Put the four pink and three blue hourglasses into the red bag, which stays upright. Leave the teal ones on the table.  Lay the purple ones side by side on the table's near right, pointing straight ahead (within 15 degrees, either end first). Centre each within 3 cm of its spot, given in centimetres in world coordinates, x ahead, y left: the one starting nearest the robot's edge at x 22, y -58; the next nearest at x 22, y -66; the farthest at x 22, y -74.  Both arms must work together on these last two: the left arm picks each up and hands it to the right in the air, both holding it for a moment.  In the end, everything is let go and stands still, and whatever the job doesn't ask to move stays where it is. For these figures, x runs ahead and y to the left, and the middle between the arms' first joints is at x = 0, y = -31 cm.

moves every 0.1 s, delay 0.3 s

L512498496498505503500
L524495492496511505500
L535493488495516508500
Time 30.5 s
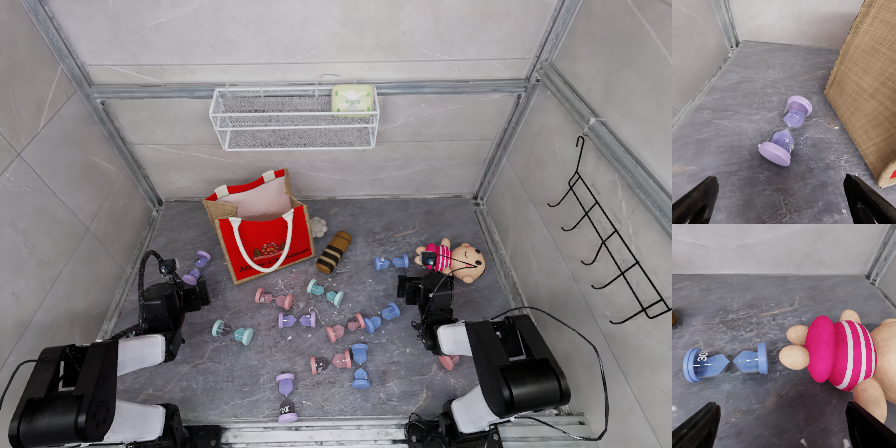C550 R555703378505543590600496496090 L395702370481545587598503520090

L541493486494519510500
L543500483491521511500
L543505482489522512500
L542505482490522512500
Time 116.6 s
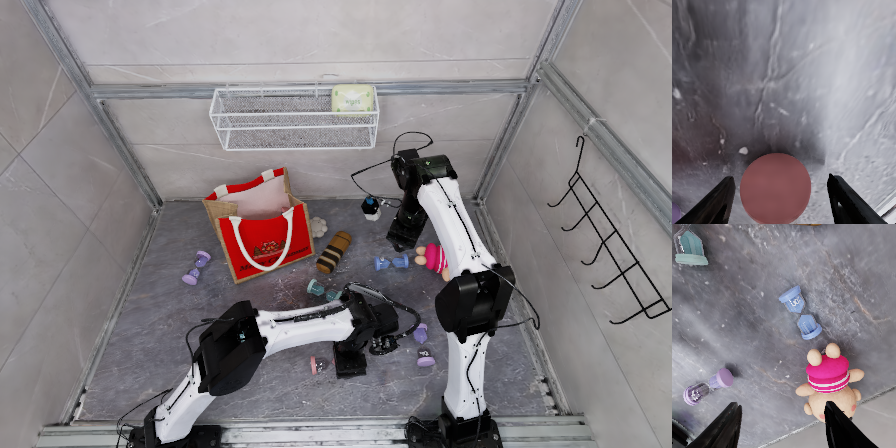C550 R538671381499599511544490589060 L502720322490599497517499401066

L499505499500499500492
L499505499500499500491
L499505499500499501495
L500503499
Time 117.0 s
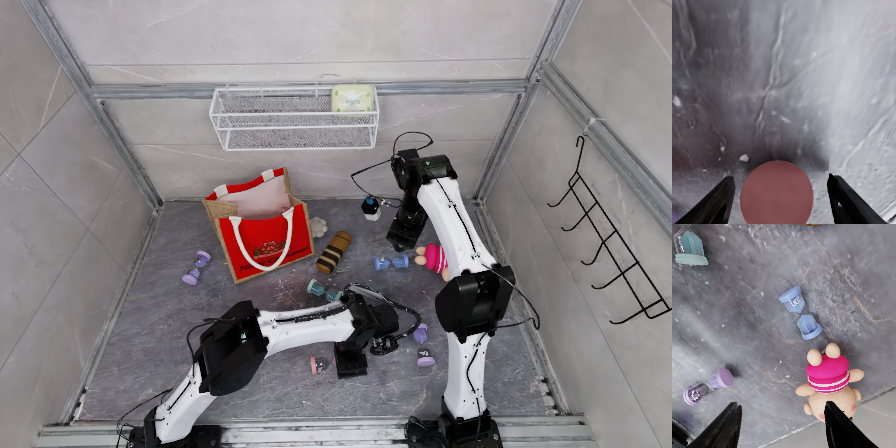C550 R538671381499599511544490589060 L503721322491600498517499401064

hold
hold
L500499501500500499460
L500499501500500500460
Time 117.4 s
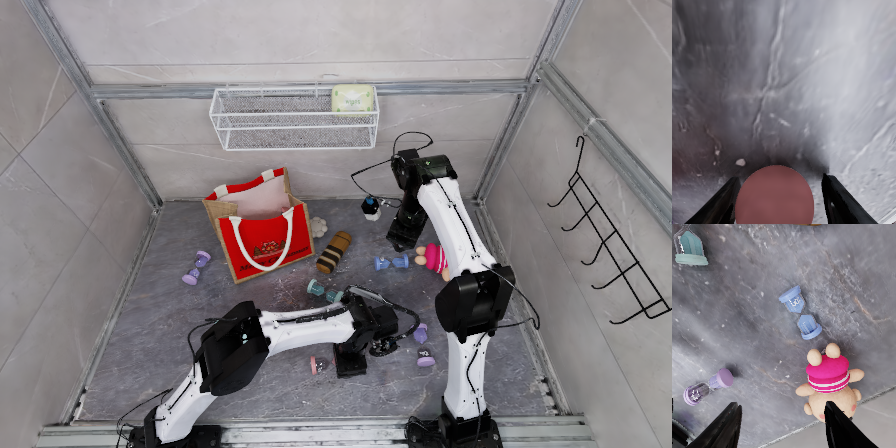C550 R538671381499599511544490589060 L502722322490600498518499402057

L500499500500500500460
L500499500500500500460
L500499500500500500460
hold
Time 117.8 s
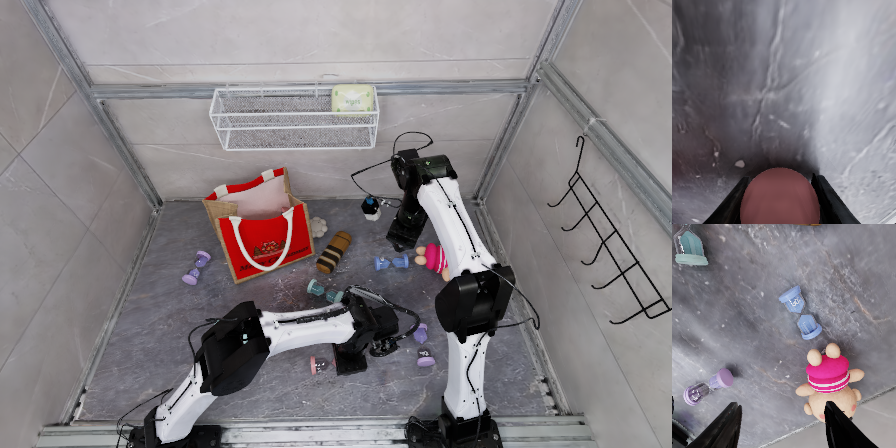C550 R538671381499599511544490589060 L502722322491600498518500402042

hold
R497511506498494499500 L500484500
R493522513496488499500 L500469500
R493522512496488499500 L500468500
R492524511496486499506 L499460505501498498490
R491520511498485500506 L494454508502496497490
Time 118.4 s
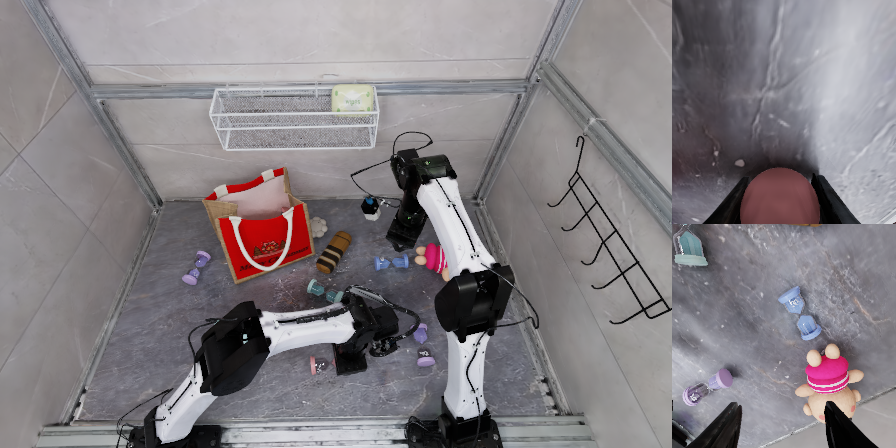C550 R538672382499599511542491590060 L502721322490599498518499402042

R490518511498484500500 L494447511503495496490
R489524514498482500500 L493441519505492493490
R489529514496481500500 L489440527507489492490
R491525511497483500500 L487450526507489493490
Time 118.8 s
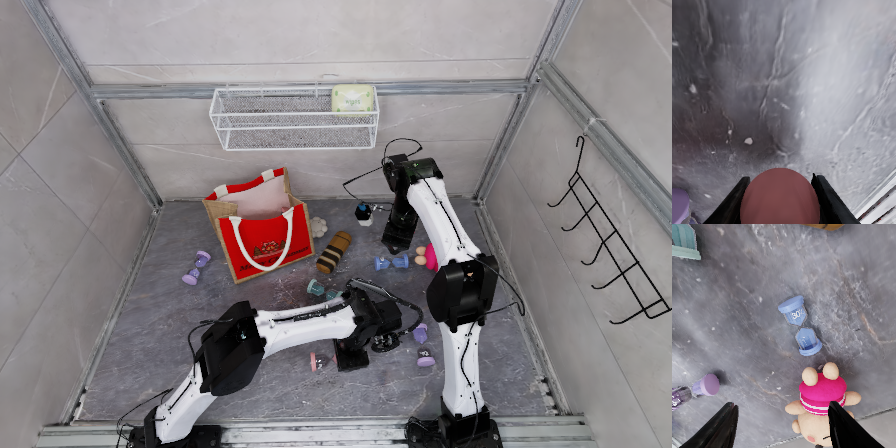C550 R536680386500600506532494595065 L503715322489599497519499402042

R489527512497482500500 L486454527507488493490
R488529513497480500500 L486455527508487493490
R487533515497478500500 L485452531509486491490
R487538514496477500500 L484448534511484489490
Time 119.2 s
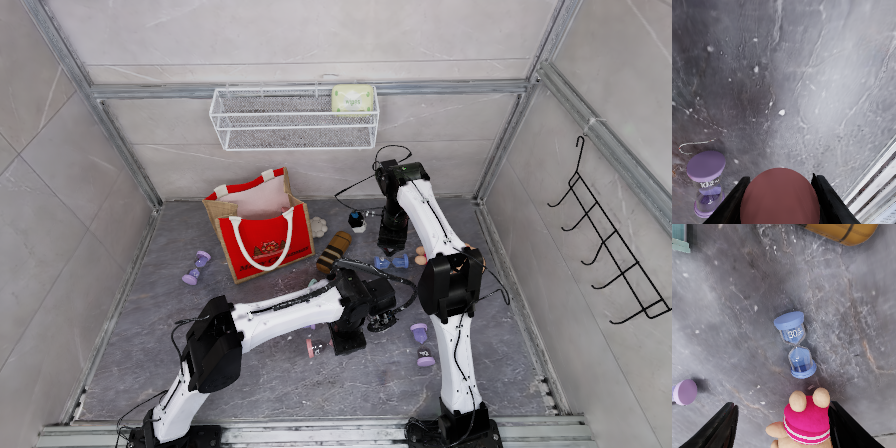C550 R533689391501600503517497598065 L501703328495600501528503404042

R492526507496482500500 L483446535512484488490
R495512503498488501500 L482447535513484488490
R498501500499493502500 L482449534513484488490
R499497499500496502500 L481450534513483488490
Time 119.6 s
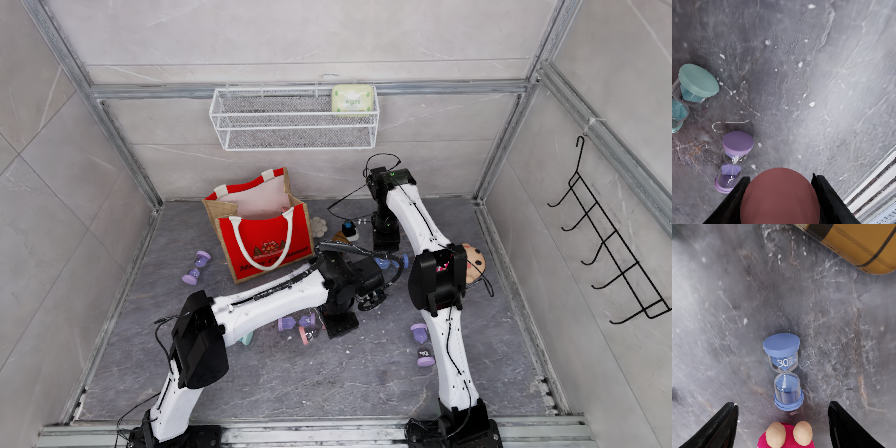C550 R529700395502600500499500600065 L496694337499600507541507409042

R499497498500497502500 L481450535514483487490
R499498498499497501500 L482449536515483487490
R500498497 L482447536516483486490
R500498497 L482447536516483485490
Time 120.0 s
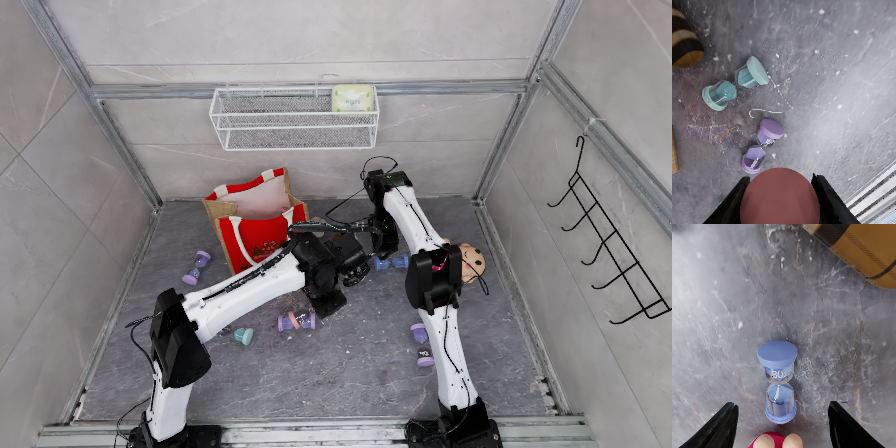C550 R529702397502600499492501600065 L490685345504599516555511417042

R501499496 L481447536517483485490
R501499497 L480446537517483485490
R501499498 L480445537518484485490
R501499498 L480445537518484484490
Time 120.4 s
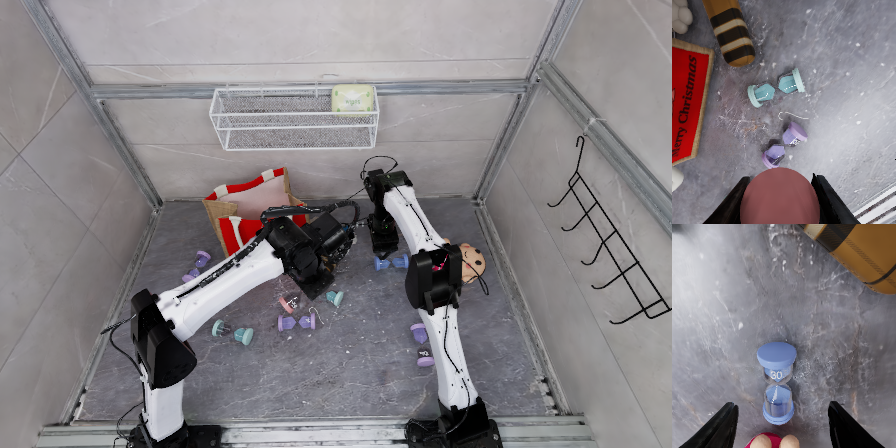C550 R528702396501600499490501600065 L484676354508596527569514429042

L479444536519484484490
L479443536520484484490
L478442536520484484490
L478442537520483484490
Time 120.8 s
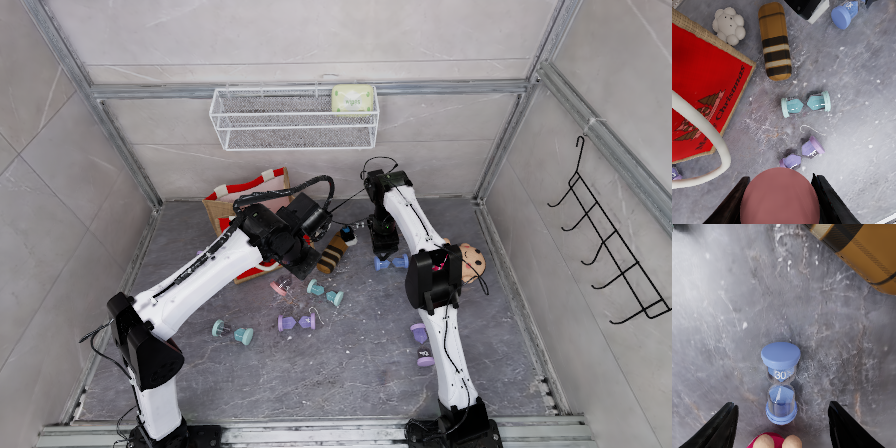C550 R528702396501600498490502599065 L477667363511592538580514442042

L476441537521483484490
L475441537521483484490
L474441536521483484490
L474440537522483484490
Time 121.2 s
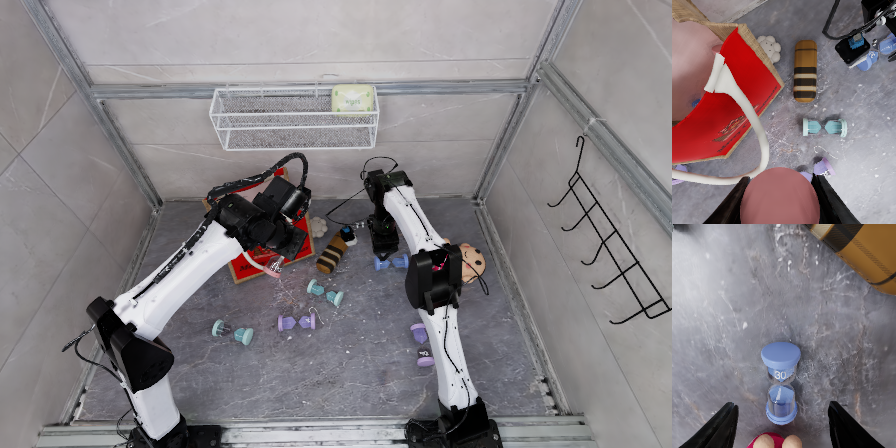C550 R528702396501600498490502599065 L470659372512586550589512457042

L473440537523483484490
L471440536523483484490
L470440537523483484490
L470440537523483485490
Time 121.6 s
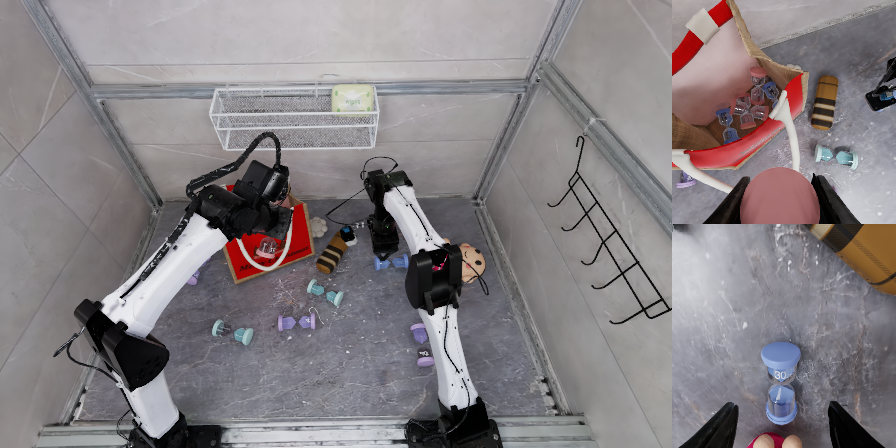C550 R528702396501600498490502599065 L462651382511579561596508473042

L478446528521487487490
L481453527519488488490
L483460526518489489490
L481462527517489490490
